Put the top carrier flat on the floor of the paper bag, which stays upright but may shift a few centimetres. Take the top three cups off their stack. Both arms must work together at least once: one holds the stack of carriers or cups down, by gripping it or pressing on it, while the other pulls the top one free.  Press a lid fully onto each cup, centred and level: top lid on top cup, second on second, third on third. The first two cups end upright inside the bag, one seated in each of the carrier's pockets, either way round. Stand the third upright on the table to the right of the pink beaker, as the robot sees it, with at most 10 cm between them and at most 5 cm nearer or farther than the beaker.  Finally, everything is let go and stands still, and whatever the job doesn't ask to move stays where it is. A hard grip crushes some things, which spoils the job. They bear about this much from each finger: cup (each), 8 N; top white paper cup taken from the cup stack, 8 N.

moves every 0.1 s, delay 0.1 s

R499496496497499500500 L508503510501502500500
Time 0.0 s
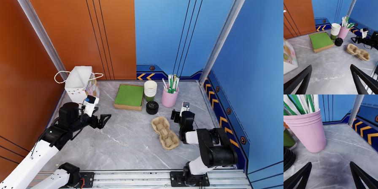C549 R567699382514539591599501484093 L450657352556546569582484445094

R497492492494498500500 L517506519503504499500
R495483486489495501500 L533511538506508498500
R492476483486494501500 L545512550510512497500
R491476480482492501500 L553509559513514495500
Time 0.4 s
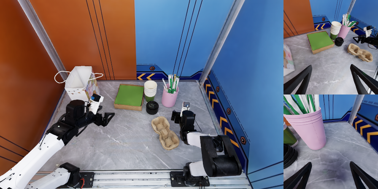C549 R566696379512544589599501486093 L455663359557549566580483443094

R491484474477492500500 L556502561517515494500
R487494468472490500500 L559491563521516492500
R484498463469489499500 L561481565524517491500
R477498459467486498500 L561480565524517491500
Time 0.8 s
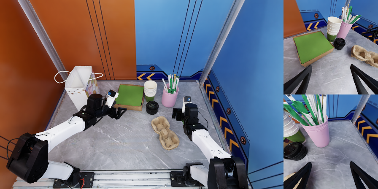C549 R564686374506557582600501493093 L471676377565547560573484433094

R472498455466484497500 L560484562522517491500
R462499450464481496500 L558489558520517492500
R458501446462479495500 L556494554518517493500
R454506443459478493500 L545493540515515495500
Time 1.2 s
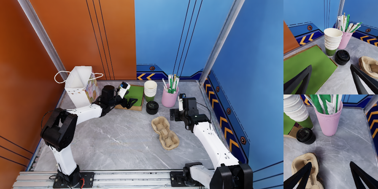C549 R554681365496577563600498508093 L487678399576534556562489422094

R455507440458478492500 L535493527513512496500
R466507447465483492500 L521491510509509497500
R478504455472488494500 L514490503507506498500
R493502468482494496500 L509492500505505498500
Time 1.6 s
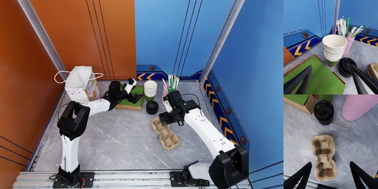C549 R539682353491594532595498532093 L496679408581527552555494417094

R499500479489498498500 L508493500505504499500
R501498487494499499500 L508494500505503499500
R500497491496500500500 L507495500504503499500
R499496494 L506496500503502499500
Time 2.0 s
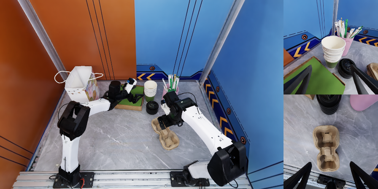C549 R538683348494597521594499535093 L497678408582525551553495416094

R498496495 L504499500
R498497497
R498498497
R499500498
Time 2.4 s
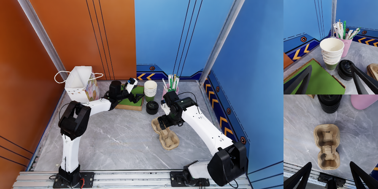C549 R538682347493598520594499535093 L498677408583523550552497415094

hold
hold
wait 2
R499504501500499500495 L501502502501503499500
R499508501500499500495 L502504504501505497500
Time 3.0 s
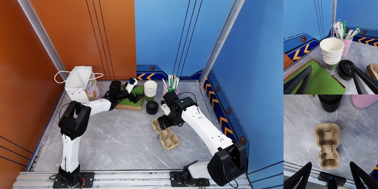C549 R538682346493598519594500535093 L498677408584523550552497414094

R497516500500498500490 L503508507502509495500
R496524500500497500490 L504512508502513493500
R496531498500496500490 L502512510503515491500
R495532500501496500490 L500510511503515490500
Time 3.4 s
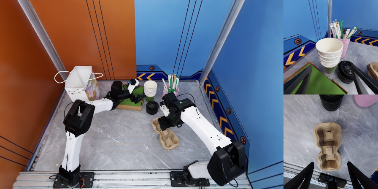C549 R537686346493598518593500536080 L502681410589518541543497410094

R495530502502496500490 L500506509503516490500
R495528503502496500490 L502503507503517490500
R496526504502496500490 L502501505502517491500
R498526503502497500490 L501503504501517491500
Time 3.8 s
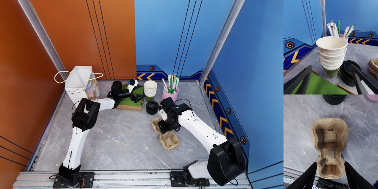C549 R536694345493598517593500538066 L503684414596508528528498404094

R499525503502497500490 L500505503499516493500
R499524502502497500490 L499506504498515494500
R499519502502497500490 L497506502497512496500
R499515502502498500490 L496504501497509497500
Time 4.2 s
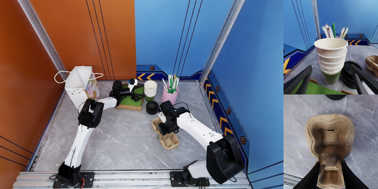C549 R536700345493598518592500538051 L506686416599499512512499401094

R500510501501498500490 L494503501496505498500
R500508500501498500492 L493502502496502499500
R501507499 L493503503496500500500
R502507498 L493504504496499500500
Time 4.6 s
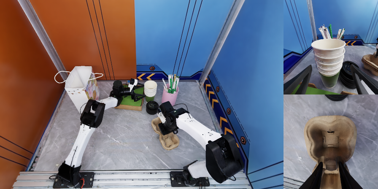C549 R535702346492598519592500539039 L506685415600497505505499400094

R502507497499498499490 L493504505496498501500
R502507497499498499495 L493504505497498501500
R502506497499498499490 L495505504497498501500
R501504498500499500490 L498505502
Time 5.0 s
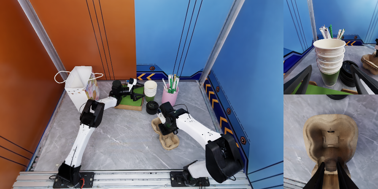C549 R535703346492598519592500539030 L504685416600496505505498400094

R501502500500499500490 L501504500
R500501500500500500490 L502504499
R500501500500500500495 L502503499
R500501500500500500495 L501502499
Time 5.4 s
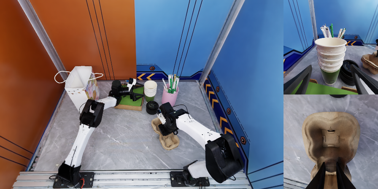C549 R535703346492598518592500540024 L504686416600497506506496400094

R500500500500500500495 L502499499
R500500500500500500505 L502498499
R500499500 L501497500
L500496500
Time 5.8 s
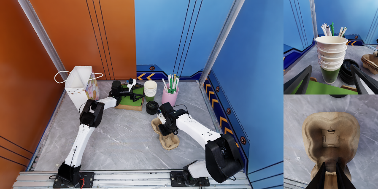C549 R535703346492598518592500540024 L504687416600498507506495400094

L500497500
L501497500
R500495500 L500497500
R500491500 L500497500
R500481500 L500497500
R500471500 L500497500
R498454500 L500497500
R495442500501502500500 L500497500
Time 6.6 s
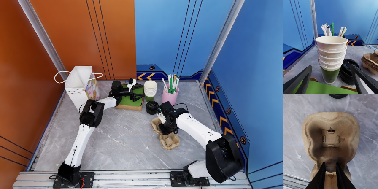C549 R535700346492598518591500541024 L504687416600498507507495400094

R479450493501507500500 L500497500
R463464485500511500500 L500497500
R448484477498518499500 L500497500
R442496480497525498500 L500497500
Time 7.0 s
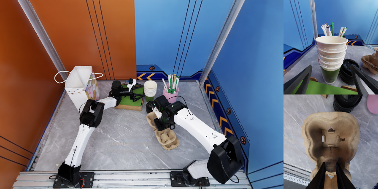C549 R524687345490597520591501541024 L504687416600498507507495400094

R440502485499529498500 L500497500
R440503490501531498500 L500497500
R444505492503531499500 L500497500
R445508494504529499500 L500497500
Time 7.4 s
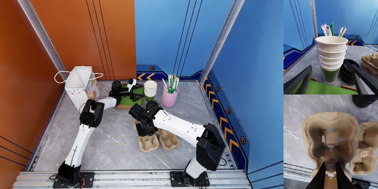C549 R502691337496599516597500526024 L504687416600498507507495400094

R449514495504527499500 L500497500
R450517496505524500500 L500497500
R454519497505522500500 L500498500
R456519498506520500500 L500498500
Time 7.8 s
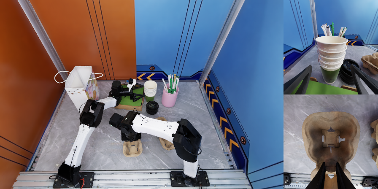C549 R484699332501599516600498508024 L504687416600498507507495400094

R467516502506516501500 L501497500
R478514504506513501500 L501498499
R491510506505510500500 L500498500
R496508508505507500500
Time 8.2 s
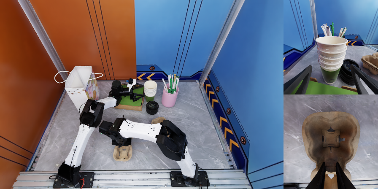C549 R473707330502599517600498496024 L504687416600498507507495400094

R498505507505505500500
R500505506505504499500
R503505505504504497500
R504504504503503497500
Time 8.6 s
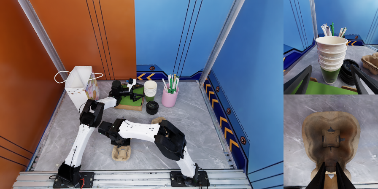C549 R472708331500598519600501494024 L504687416600498507507495400094

R505504504503503497500
R505504504503503496500
R505504504503503496500
R505504504503503497500
R504503503502502497500
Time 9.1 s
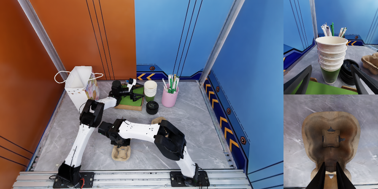C549 R472708331501598519600501493024 L504687416600498507507495400094

R504503503502502497500
R504503503502502497500
R503503503502502498500
R503502503
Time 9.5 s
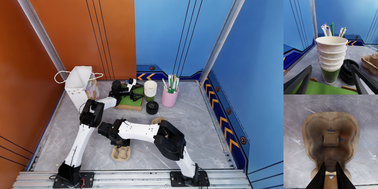C549 R472708331501598521600500492024 L504687416600498507507495400094

R502502502
R502502501
R502502501
R502502501
R502502501
R502502501
R502502501
R502502501
R502502501
R502502501
R502502501500500499516 L503499499
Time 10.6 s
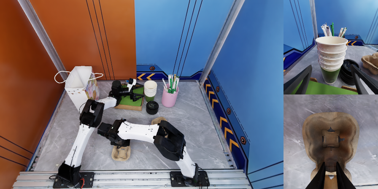C549 R472708331502598522600500492024 L504687416600498507507495400094

R502502501500500499516 L505499500
R501501501499500499511 L508499500
R501502499 L513500500
R501494499 L516503499499501500500
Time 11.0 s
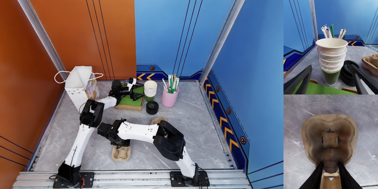C549 R472709332503597523600499491039 L504685416600497506506497400094

R501487499 L517507500
R509473505501498500508 L515513501497499501500
R518460512505498500508 L512522503495498502500
R536448525511496500522 L510528505493498502500
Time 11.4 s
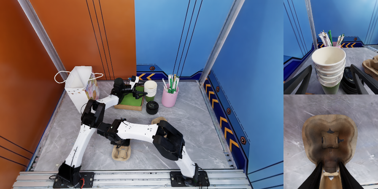C549 R473708332505597523599497490043 L509679415600495504504501400094

R550439535517494501518 L510528506494498502500
R556433541521492502524 L508530505494498502500
R553432545524491503516 L507536505493498503500
R543438550526489503518 L505540505492498504500
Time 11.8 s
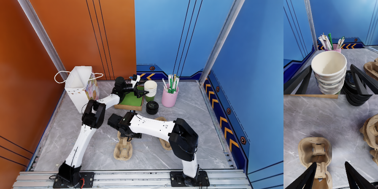C549 R489696343508593535599495490073 L511676415600494504504503400094

R538444554527489502511 L504540505492498504500
R529447561528489502511 L503538505493498503500
R522447567529489503506 L503537504493498503500
R514447574531488504500 L503533503494499503500
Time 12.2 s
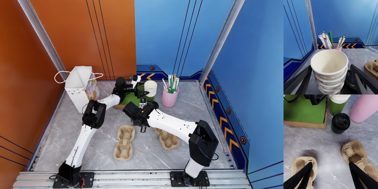C549 R504685360508584554600495494091 L512679416600495505505500400094

R509446578532488504500 L502522501496499502500
R505447578531488505500 L501508500499500501495
R503448578530489505500 L500499500501500500495
R502459574526489505500 L499498500501500500495
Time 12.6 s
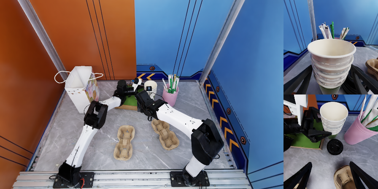C549 R513678383505569572600495497092 L513687416600498506506495400091

R500468569521489504500 L499498500500500500495
R495469554517489505500 L499498500500500500495
R490464541515489506500 L499498500500500499495
R484457526514490507500 L499498499
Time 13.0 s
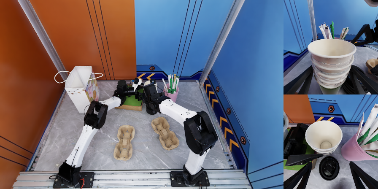C549 R519681401506562578600493498092 L513687416600498506506496400086

R481455517513491508500 L500498499
R483458511512492507500 L499498499
R485463509510493507500 L499498500500500500509
R486465507509493506500 L499498500
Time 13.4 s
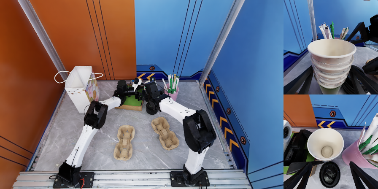C549 R518679405503559581600494501092 L513687416600498506506496400085

R486465507509493506500
R488467506509495506500
R492473504507496505500
R497480501505498503500 L500498499
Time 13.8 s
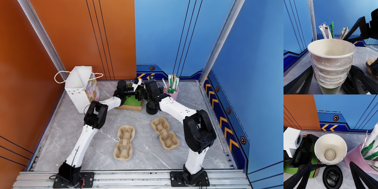C549 R515675407497556583600497505092 L513687416600497506506496400085

R499485499503499502500
R501491499
R501498499
R501502499
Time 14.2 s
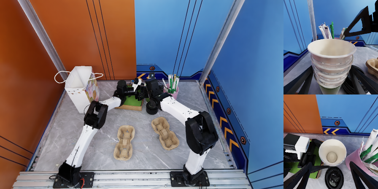C549 R514670407494552585600500507092 L513687416600497506506496400085

R501504500
R501504500
R501504500
R501504500
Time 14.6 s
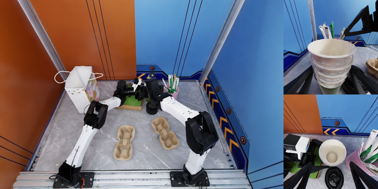C549 R514669407494552585600500507092 L513687416600497506506496400085

R501503500
R501503500
R501503500
R501503500
R501505503500500500500
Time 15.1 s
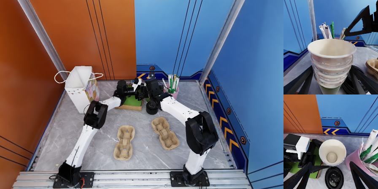C549 R514669407494552585600500507092 L513687416600498506506495400085

R500506507
R501511512
R500516517
R499517519499499499500
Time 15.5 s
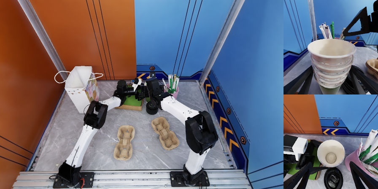C549 R516670408495552585600500506092 L513687416600498506506495400085

R497515518
R496508518
R495504518
R495503519
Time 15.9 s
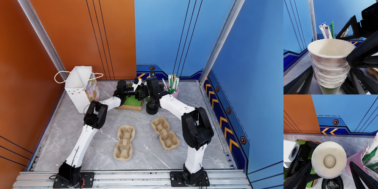C549 R516674413497553585600499505092 L513687416600498506506495400085

R495505518500499500500
R496507514
R496508511
R497509506
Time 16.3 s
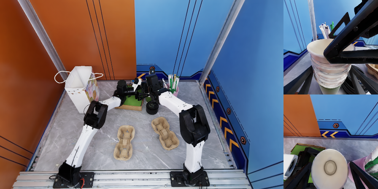C549 R516672419496551586600500504092 L513687416600498506506495400085

R498510503
R498511501
R497512500
R497512500
R497512500
